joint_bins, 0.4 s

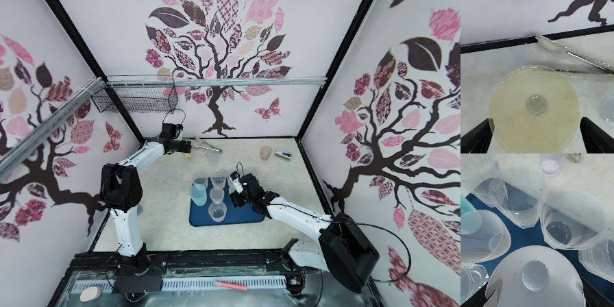R joints 37 76 36 -7 0 0, 279 -96 96, 55 41 -73, 59 -80 -1, 75. L joints -11 122 100 -27 1 0, 559 208 135, 65 -11 -75, -18 -98 0, 88. Camera -61 -59 800, 64 -1 -77, -2 -100 0

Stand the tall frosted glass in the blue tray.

128 132 126 134 128 128 147 128 138 132 135 128 128 249
